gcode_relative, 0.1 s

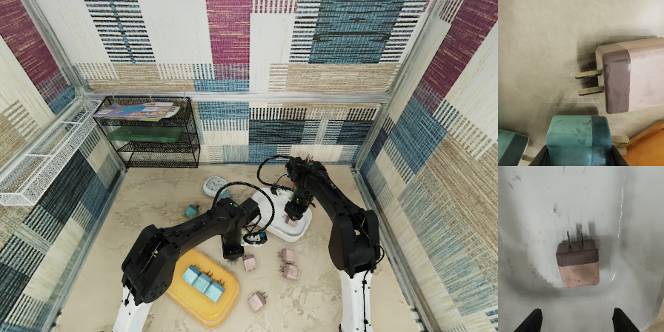R 424 -216 82, 3 -3 -100, 80 -59 4, 55. L 294 27 40, -4 4 -100, -99 -14 4, 44. Camera -44 -18 840, 69 -2 -73, -2 -100 1

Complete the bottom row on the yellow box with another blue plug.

T1 G91 G1 X-9.3 Y4.2 Z8.4 A-0.1 B-1.5 C-3.6 S55.8
T2 G91 G1 X-0.4 Y3.3 Z11.2 A-0.1 B-0.1 C-2.6 S0.0
